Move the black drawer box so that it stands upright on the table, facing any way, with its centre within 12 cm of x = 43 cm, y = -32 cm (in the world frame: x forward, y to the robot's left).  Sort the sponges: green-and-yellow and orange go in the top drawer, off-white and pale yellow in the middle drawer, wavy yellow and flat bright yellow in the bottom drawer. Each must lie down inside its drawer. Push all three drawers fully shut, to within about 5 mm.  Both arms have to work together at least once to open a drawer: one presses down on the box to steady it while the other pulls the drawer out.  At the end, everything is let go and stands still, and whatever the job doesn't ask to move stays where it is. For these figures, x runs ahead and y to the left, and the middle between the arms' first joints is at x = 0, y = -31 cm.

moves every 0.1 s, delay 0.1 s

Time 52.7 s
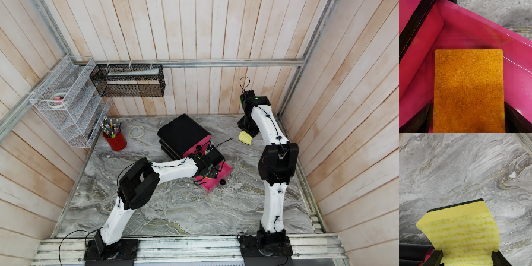C550 R560684399517596522569505427047 L507719370512586549596503471082

L505502501500502497470
L504502501500502497470
L503502500500502498484
L502501500
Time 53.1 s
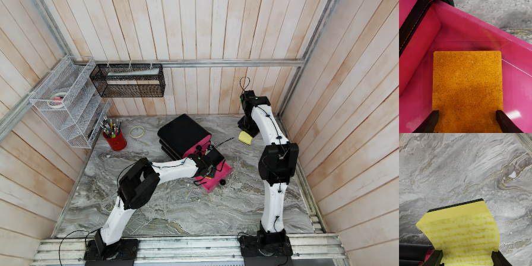C550 R560684399517596522569505427047 L508719370514586550596502470056

hold
hold
L499500499499500500507
hold
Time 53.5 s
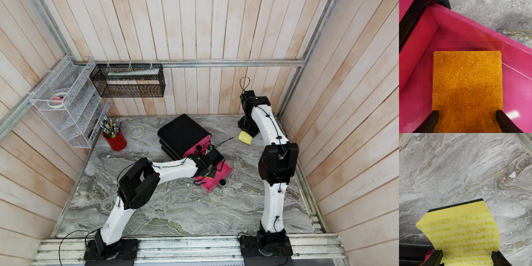C550 R560684399517596522569505427047 L509719371515586549595501470056

L504493492499506500500
L509486484500512501500
L510472481499518501500
L510458481499521500500
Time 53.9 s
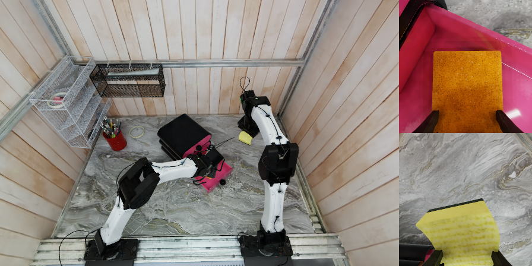C550 R560684399517596522569505427047 L509719369517586547593502463056

L511454484500519499500
R488504491499502501500 L509448486502518498500
R476508483498504503500 L507446488503518497500
R471509477498505503500 L505448489503517497500
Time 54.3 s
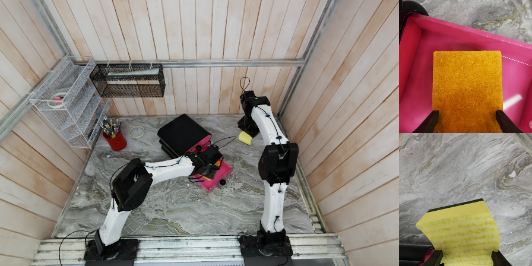C550 R559687397517597519567502426047 L510711365524588541585502447056

R464502476501506504500 L496449483503513497500
R463493478504507505500 L486453476502510497500
R465490479505508506500 L478457470502507497500
R465493478504509506500 L475460469502506498500
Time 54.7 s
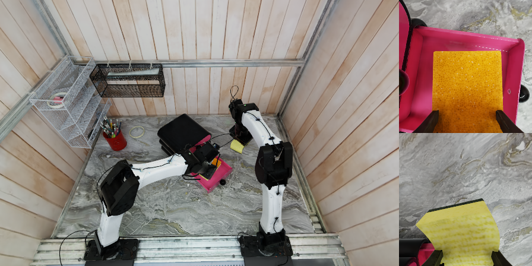C550 R548692389516598515565501424047 L506701359529588538579501438056

R465497477503509507500 L476461470502505497500
R464498476503509507500 L477463469502505497500
R464498476503509507500 L476464467502505498500
R464497476503509507500 L476465466502505498500
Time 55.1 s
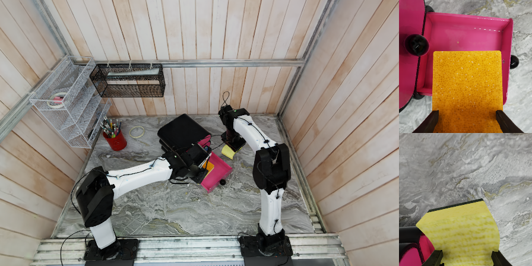C550 R537695382513598512560502420047 L496694350531587537576500435056

R464497476502509507500 L476466466502505498500
R464498476502509507500 L474468466502505498500
R465499476501509507500 L474469466501505498500
R467498476501509507500 L475471468501505498500
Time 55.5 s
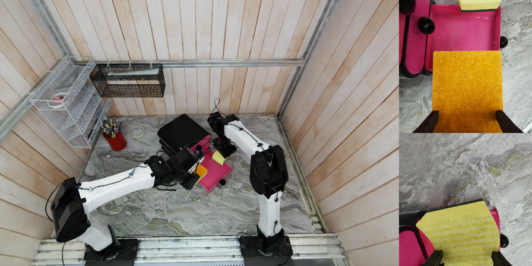C550 R525698375510599510555503417047 L488686341534587537573500432056

R476495482502508506500 L482476476501504499500
R480494484502507505500 L484480478501503499500
R483493486502506505500 L486484480
R483494486502505505500 L486485480501503500500
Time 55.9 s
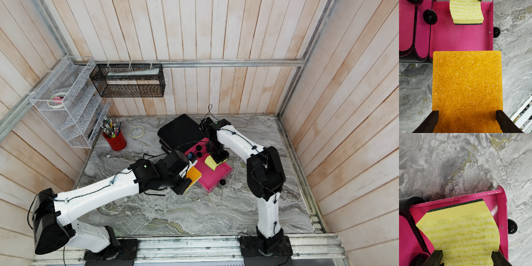C550 R518700371508599509550504414047 L482681334535587536571500430056

R485494486501504504500 L488483483
R488493488501504504500 L490483486
R490492490502504504500 L491486488
R491492490501503504500 L492487489
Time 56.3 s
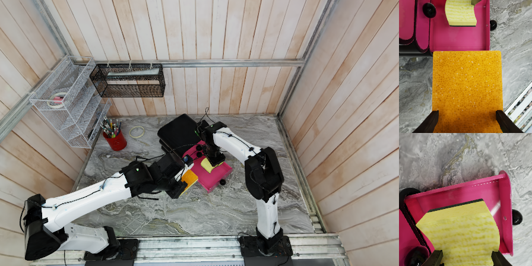C550 R514701368507599509548505412047 L479679331535587535570500429056

R491492490501503503500 L492488490501501499500
R491492490501502503500 L492487490
R491492490501502503500 L492487491
R494492492501501503500 L494488492
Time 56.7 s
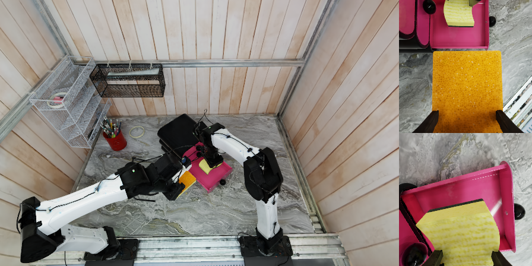C550 R512701367506599509546505412047 L477677329535587534570500428056

R496492493501501503500 L497489494502501498500
R498492494 L498491495
R499492494 L499491496502501498500
R499492494 L499490496502501498500
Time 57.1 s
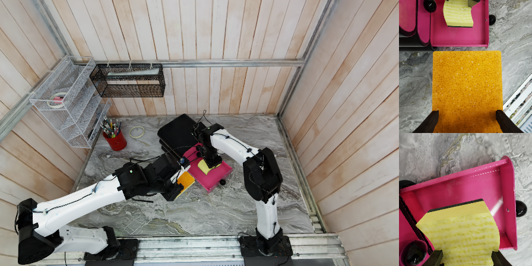C550 R511701366505599509546505411047 L477677328535587534570500428056

R499492494 L500489496502501497500
R499491496 L500490497502501497500
R498494498 L500493499
R499498498 L500497500
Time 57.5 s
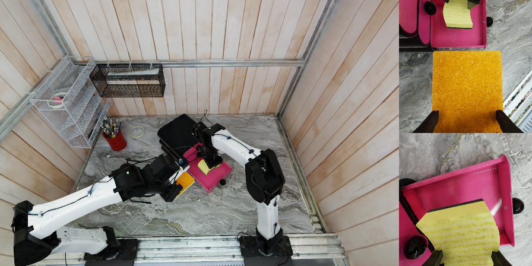C550 R511699365503599510545508411047 L476675327537586535569500428056

hold
hold
hold
hold
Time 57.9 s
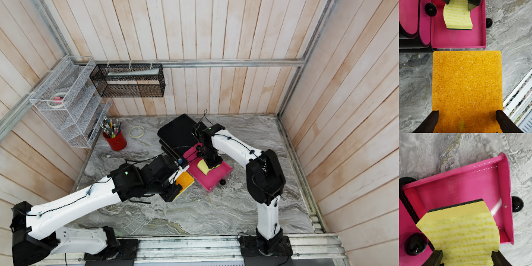C550 R511699365503599510545507411047 L476675327537586535569500427056

R497505504506501505500
R493510507512501510500
R490517510514501513500
R485519517515501514500
R484524521513501511500
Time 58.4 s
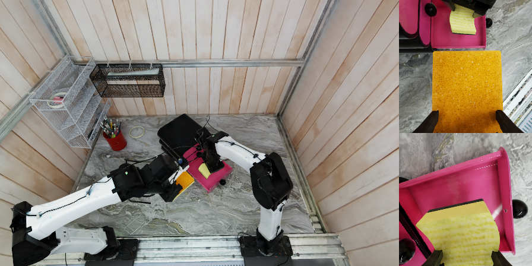C550 R511705363496598517544517412047 L476675327537586535569500427056

R487529519509501508500
R490528517507501506500
R492528514505501504500
R494522512503501502500
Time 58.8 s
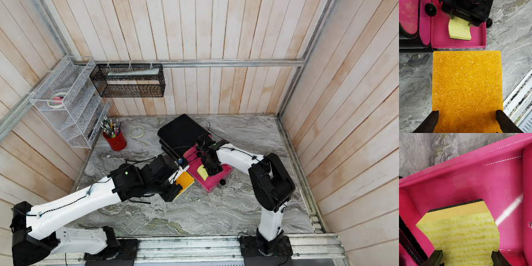C550 R509712365491597523542525413047 L476675327537586535569500427056

R496517509
R497511508501500501514
R499509506500500500514
R500510504499500499508
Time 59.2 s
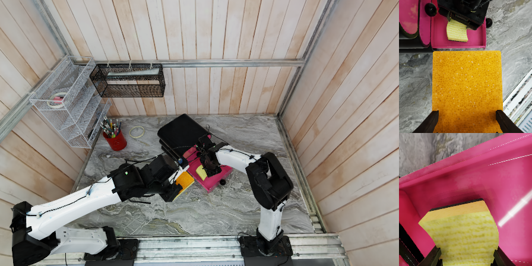C550 R508714367489596525542527413060 L476675327537586535569500427056

R501510503
R501508503
R500504503
R499500503
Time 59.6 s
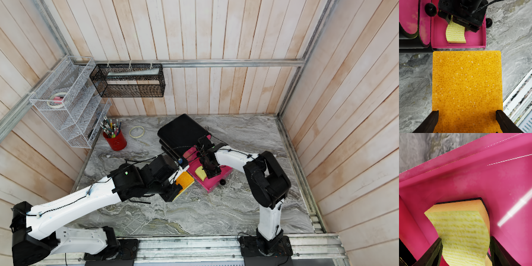C550 R508717366490597524542525413061 L476675327537586535569500427056

R499499503
R499482502
R499465502
R506468494499495497484
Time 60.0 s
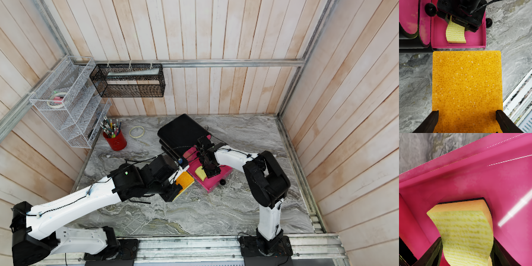C550 R507714368490596524542526413061 L476675327537586535569500427056

R516478484497490493484
R524489474495485490475
R527494471494482488482
R529497470494481487475
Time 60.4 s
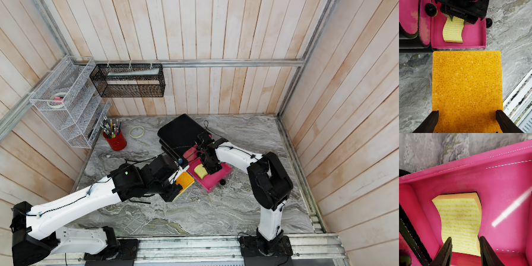C550 R510710364493598520552521417028 L476675327537586535569500427056

R530497471494481487483
R524495479497486490491
R517494487499491493500
R512502493500495496500
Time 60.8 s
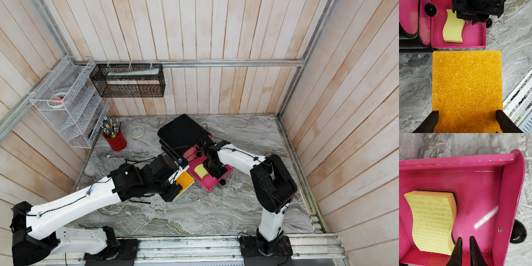C550 R515711358499599514565511425011 L476675327537586535569500427056

R509512495500498497500
R508520496
R507524498
R502518504501499498515
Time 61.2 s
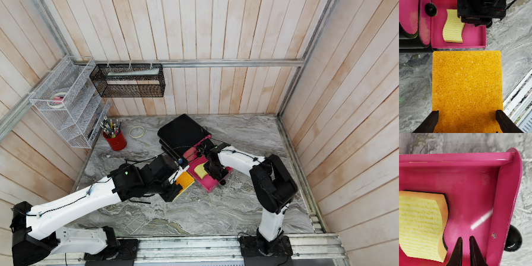C550 R516716356500599514567510426011 L476675327537586535569500427056

R498511508501499498515
R496503511502499499523
R494497512503500499515
R494495511502500499523
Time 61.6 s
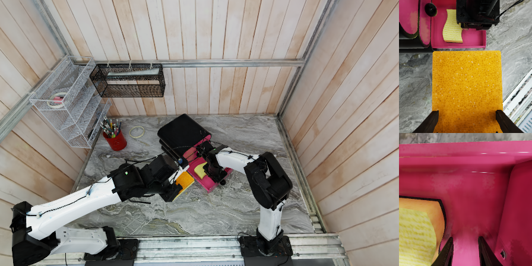C550 R515719358500599514567510426040 L476675327537586535569500427056

R496496509501500498516
R498497508500500498523
R499498505500500497515
R500498503500500497523
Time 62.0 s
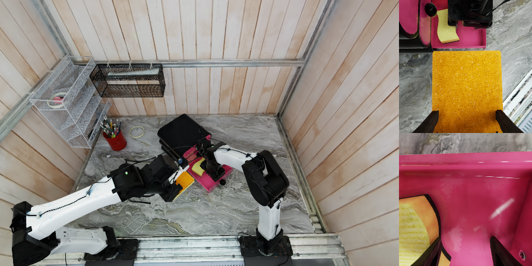C550 R512718362499599515567512426070 L476675327537586535569500427056

R501499502499500497516
R502499500499500497508
R503499499
R504485498500500498489
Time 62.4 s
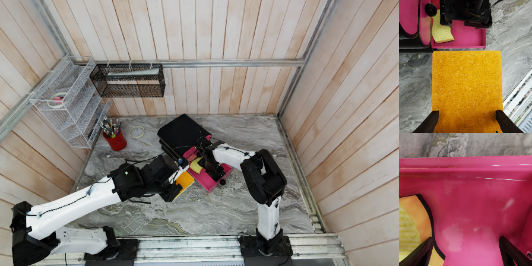C550 R511718363499599515567511426086 L476675327537586535569500427056

R504471498500500498489
R504466498505495497493
R504465498510489497500
R506468495514484496500
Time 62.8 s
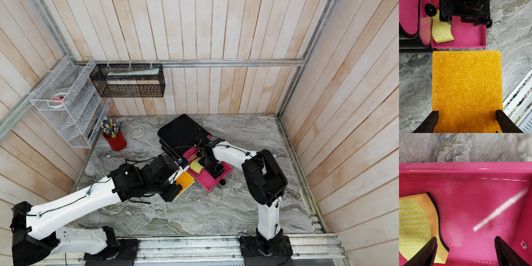C550 R511712364500598518569513428074 L476675327537586535569500427056

R506472495517480496500
R505476497518479496500
R504477501519478496500
R502476504521478497500
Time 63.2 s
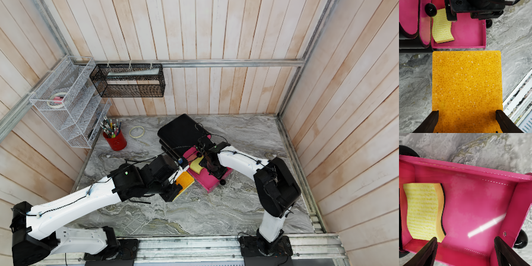C550 R513706361498595530581519445074 L476675327537586535569500427056

R502475505522478497500
R503474506522478497500
R502473507522478498500
R502474507522478498500
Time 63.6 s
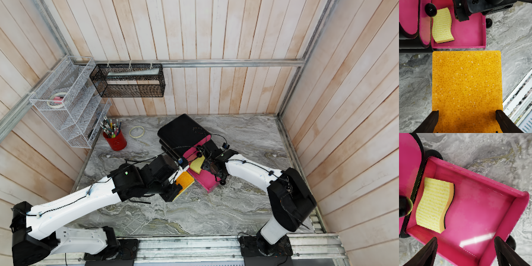C550 R515702361492589545591525467074 L476675327537586535569500427056

R503475507522478498500
R503475508523478498500
R500474509523478498500
R497474511523478499500
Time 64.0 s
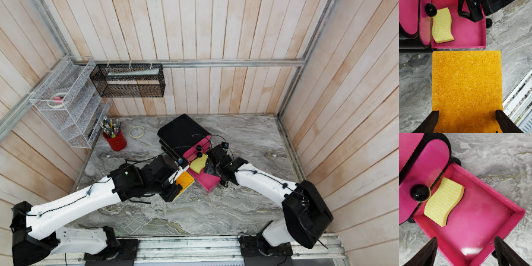C550 R516698360484581557596525492074 L476675327538586535569500427056

R493474512523478500500
R489474512523477500493
R486474512523477501493
R484472512523477501493
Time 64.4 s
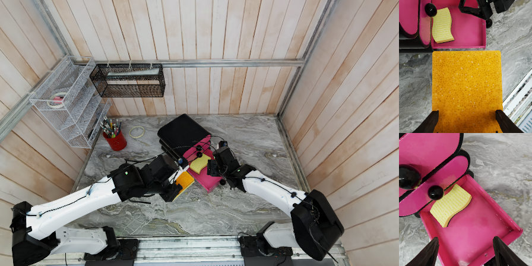C550 R515694362473571565596522516068 L476675327538586535569500427056

R483472512523477501500
R483471512524476501495
R482470511524476502500
R482469510524476502494
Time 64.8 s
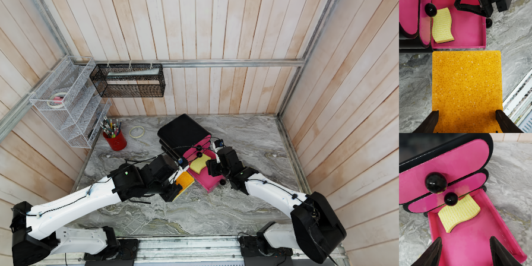C550 R512691366460561569591516538062 L476675327538586535569500427056

R481469509525476502500
R481470508525476501495
R482473507524476501500
R485479504518482501500
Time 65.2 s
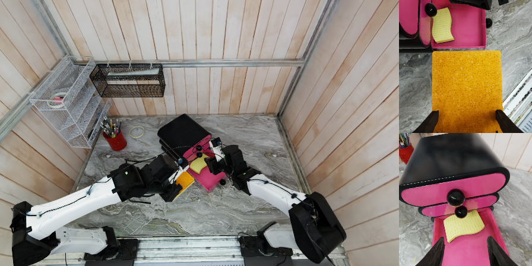C550 R508686369446548569581507559055 L476675327538586535569500427056

R489484501513487501500
R492487498509492502500
R495490498506495502500
R498493499505497502500
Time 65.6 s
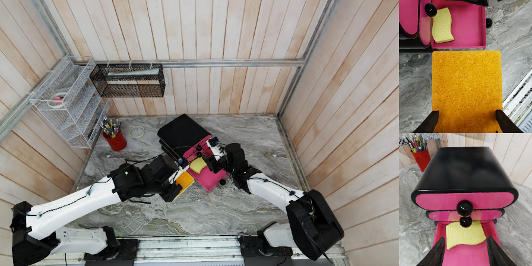C550 R506683369440543567575502566055 L476675327538586535569500427056

R499494499504498502500
R499494500503498502500
R499494500502499502500
R499494500
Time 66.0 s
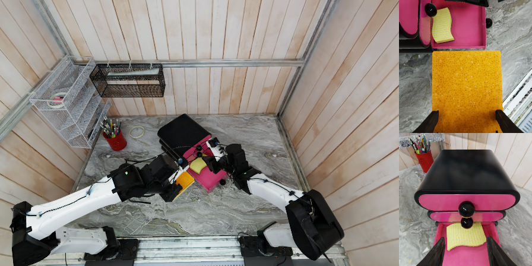C550 R506683369438541567574501568055 L476675327538586535569500427056

R500496500
R501497500
R501498499
R501498500
hold
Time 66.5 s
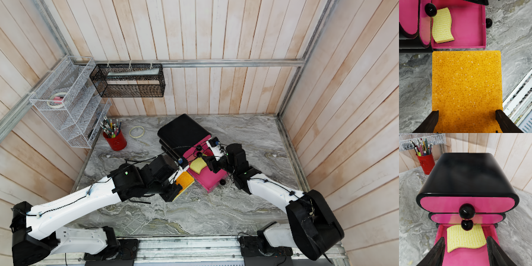C550 R506682369437539567574501568055 L476675327538586535569500427056

hold
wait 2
R492508510502501501500
R483515519504501503500
R479518525503501503500
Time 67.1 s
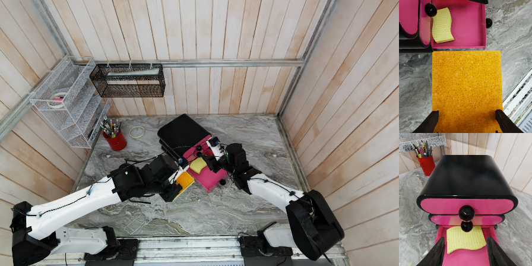C550 R505683371437538568574500568055 L476675327538586535569500427056

R479514524503501503500
R478498523504501504495
R477487525506501504495
R482487519505501503495
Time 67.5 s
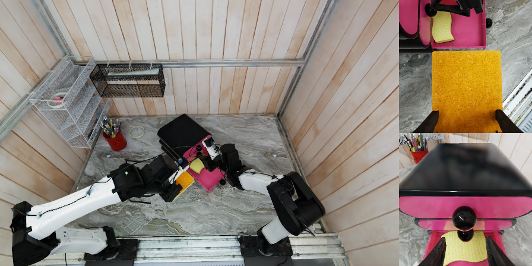C550 R500689377437538568574501568050 L476675327538586535569500427056

R489493511503501502500
R493499505501501501494
R494500504500501501494
R494501504500501501494
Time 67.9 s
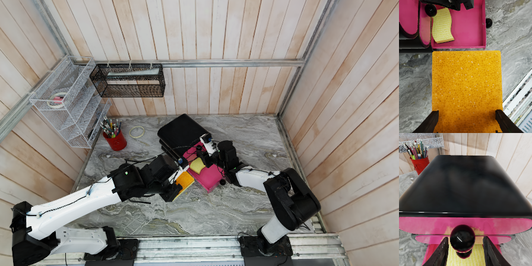C550 R498687379437535569574500567043 L476675327538586535569500427056

R494501503499501501494
R495500503500500501494
R497498503500500501494
R498499502500500501494
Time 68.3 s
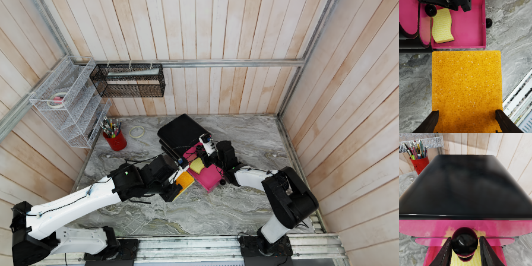C550 R497687380437535569574501567035 L476675327537586535569500427056

R499500501500500500494
R500500501500500500494
R501500501500501500494
R501500501500501500495
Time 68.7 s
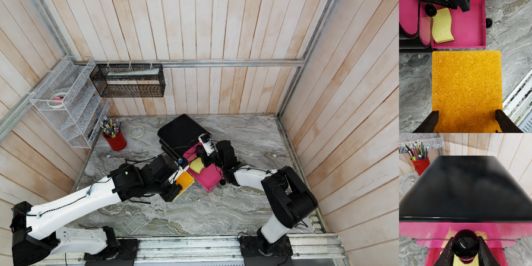C550 R497687380436535569574501568030 L476675327537586535569500427056

R501500501500501500495
R501499501500501500507
hold
R508500493
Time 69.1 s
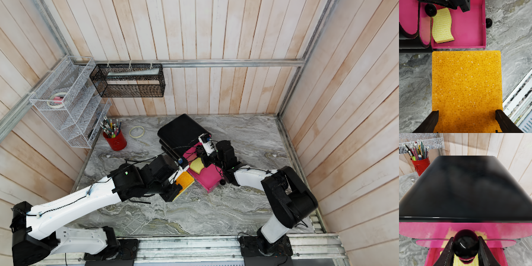C550 R497687380436535569574501568030 L476675327537586535569500427056

R516499486500501499500
R526500475499501499500
R532500465498500498500
R527500470
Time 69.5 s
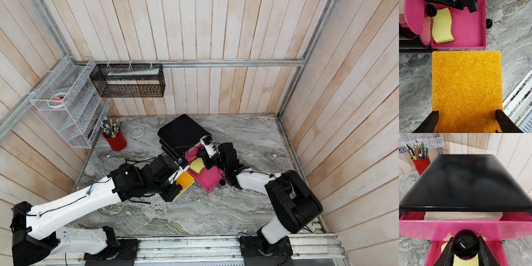C550 R501687374437536569574501567030 L476675327537586535569500427056

R527500470
R529500469499498498500
R526500472
R527500470
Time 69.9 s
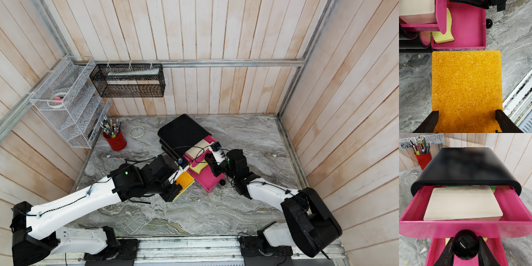C550 R510687365438538569575502567030 L476675327537586535569500427056

R527499469499498498500
R524499472
R525499470
R526499469500498499500
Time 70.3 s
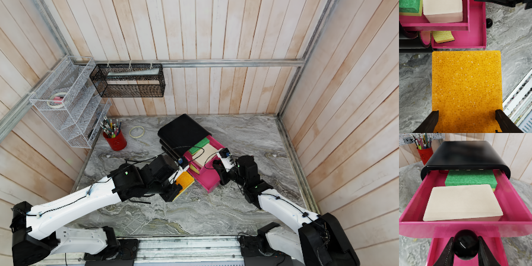C550 R517687358439541568575502566030 L476675327537586535569500427056

R520499475
R517499478
R514499481501498499500
R511499485
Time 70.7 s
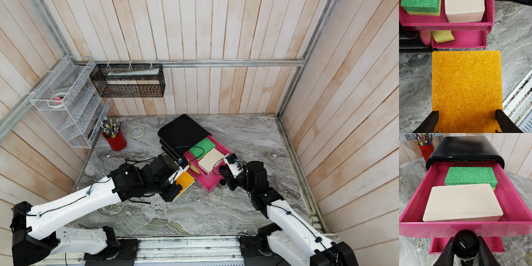C550 R523687351439542567575502566030 L476675327538586535569500427056

R506498490
R502498495502498500524
R501498497503498500524
R501499497502498500513
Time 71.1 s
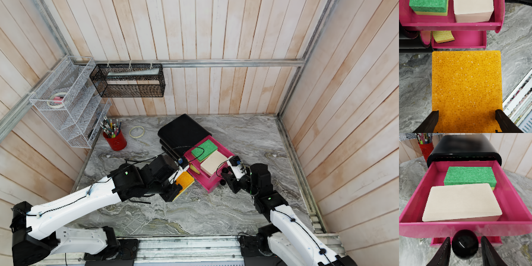C550 R525687349440542568575502566054 L476675327538586535569500427056

R500500496
R499501495
R498503495
R499505496
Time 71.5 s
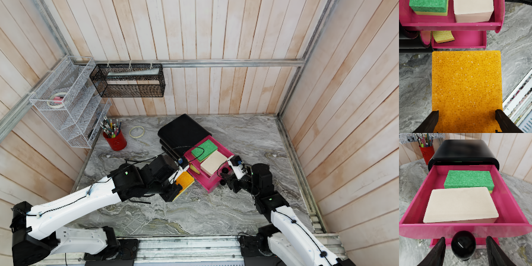C550 R525685349439540569575500566054 L476675327538586535569500427056

R500507497
R505488492498500499512
R510469488498500499512
R508464492495506500507
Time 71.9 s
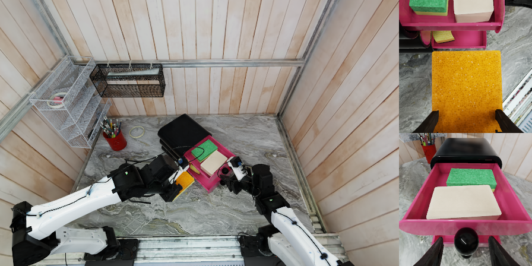C550 R526683347439541568574501567065 L476675327538586535569500427056

R502471498490512501500
R499491500482517501500
R501503502477522501500
R506501507478526500500
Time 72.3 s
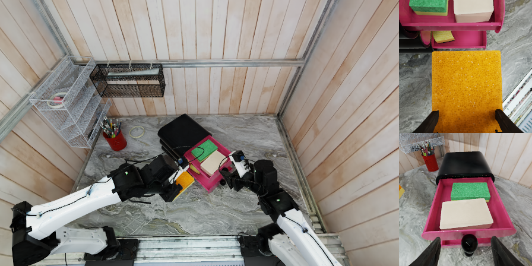C550 R525674346443545569579507561066 L476675327538586535569500427056

R507497509480528501500
R507496511482529501500
R507497511482529501500
R506498511482529501500
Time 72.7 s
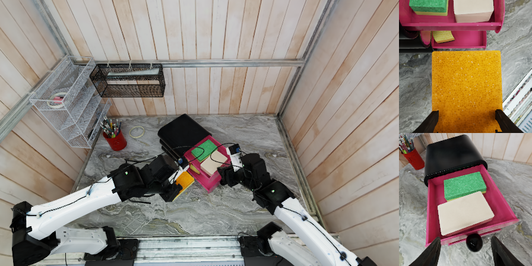C550 R523673348458559569590517541066 L476675327538586535569500427056

R506498511483529501500
R505498510484528501505
R505498510484528501505
R504498509484527501500
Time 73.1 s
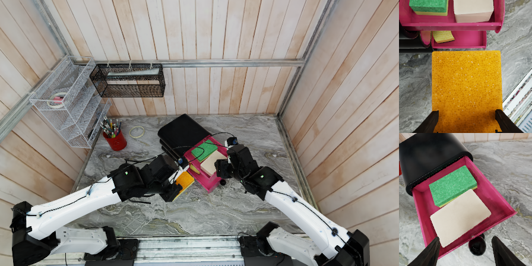C550 R522673352473571565596523515070 L476675327538586535569500427056

R503498507484527500500
R503499506484526500500
R503500505483526500500
R504501504483526499500
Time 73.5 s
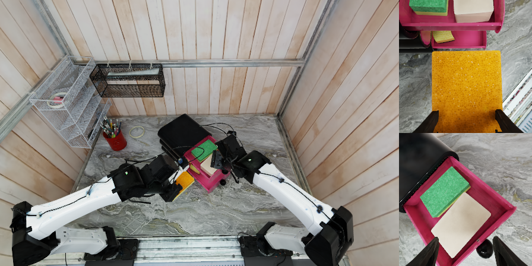C550 R520673356485581557596525490070 L476675327538586535569500427056

R504501503483526499500
R504501503483526498506
R504501502482525498506
R504501501482525497500
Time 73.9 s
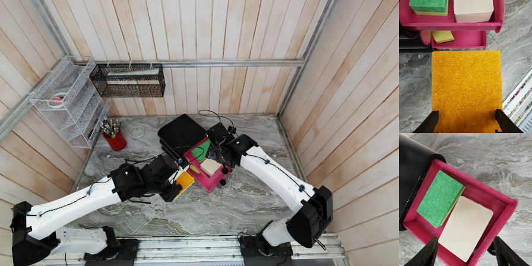C550 R518672360494589545591524466076 L476675327538586535569500427056

R504502499481525497500
R505503497482524497500
R507503496482523497500
R508504494484519497500
